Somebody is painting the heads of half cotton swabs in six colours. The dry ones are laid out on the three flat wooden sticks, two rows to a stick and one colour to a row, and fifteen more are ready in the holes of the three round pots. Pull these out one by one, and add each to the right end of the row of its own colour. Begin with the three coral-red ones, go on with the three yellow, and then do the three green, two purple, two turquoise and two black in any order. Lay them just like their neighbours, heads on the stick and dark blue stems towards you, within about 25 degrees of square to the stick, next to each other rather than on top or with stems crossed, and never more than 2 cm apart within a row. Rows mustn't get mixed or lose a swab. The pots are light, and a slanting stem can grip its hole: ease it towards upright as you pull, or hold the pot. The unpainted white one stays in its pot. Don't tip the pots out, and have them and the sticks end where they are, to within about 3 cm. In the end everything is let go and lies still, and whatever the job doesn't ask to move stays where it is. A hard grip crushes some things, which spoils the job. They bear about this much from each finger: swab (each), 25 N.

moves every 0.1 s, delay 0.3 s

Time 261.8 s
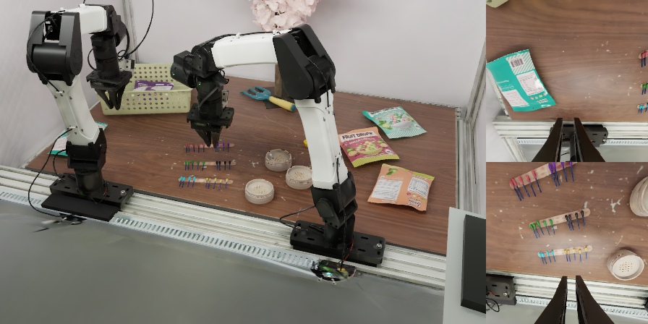C535 R480685533502599515597502474013 L413678573501600503594500467015

R509488502505502499500
R507489501504501500500
R507489500503501500500
R506489500503500501500
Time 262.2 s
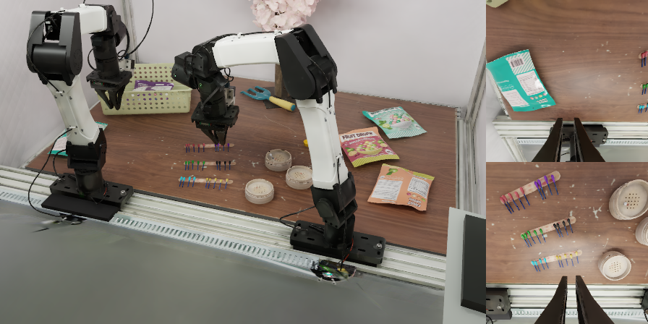C535 R484684534509598519595498468013 L413678573501600503594500467015

R505490500503500501500
R503494501
R502499501
R501502501
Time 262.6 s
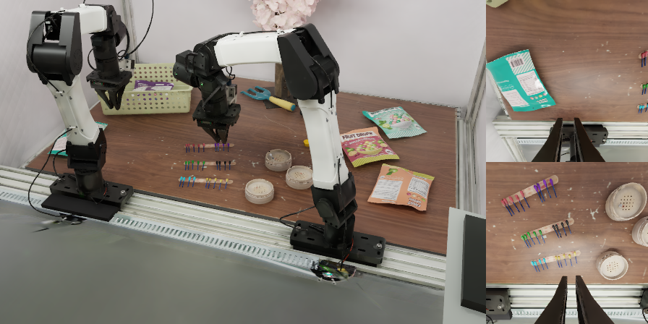C535 R485681534509597522595499468013 L413678573501600503594500467015

R500503500
R499502500
hold
hold
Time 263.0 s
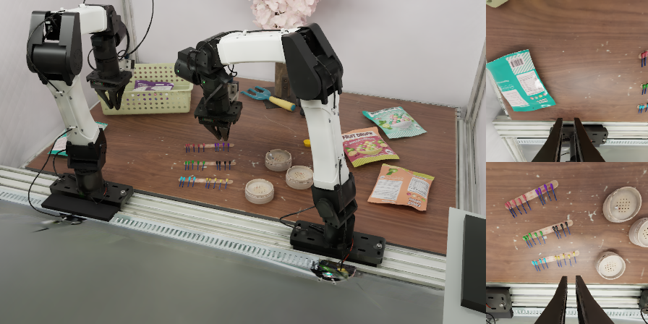C535 R486681534509597523595499468013 L413678573501600503594500467015

hold
hold
hold
hold
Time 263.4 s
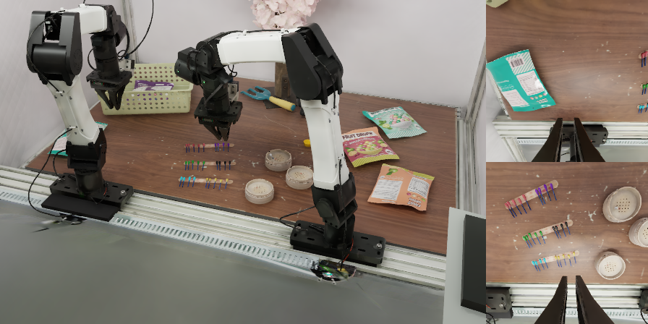C535 R486681534509597523595499468013 L413678573501600503594500467015

hold
hold
hold
hold
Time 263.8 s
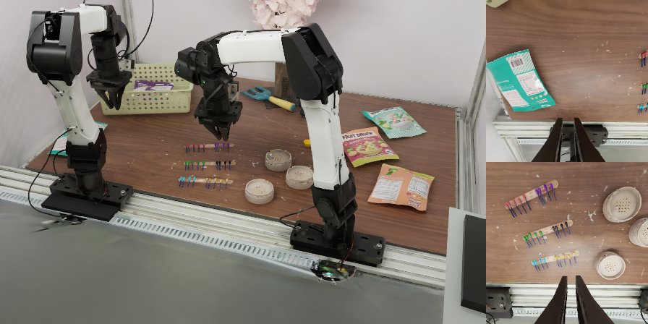C535 R486681534509597523595499468013 L413678573501600503594500467015

hold
hold
hold
hold
